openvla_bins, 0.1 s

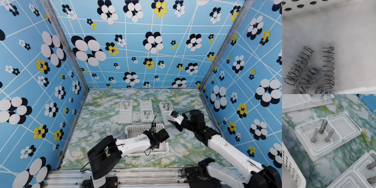R 202 165 786, -62 -13 77, 53 -79 30, 34. L 69 322 808, 5 31 95, 99 14 -9, 29. Camera 878, 1 -66 -75

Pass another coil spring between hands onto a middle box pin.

128 128 128 128 128 128 97 128 126 133 128 128 128 78
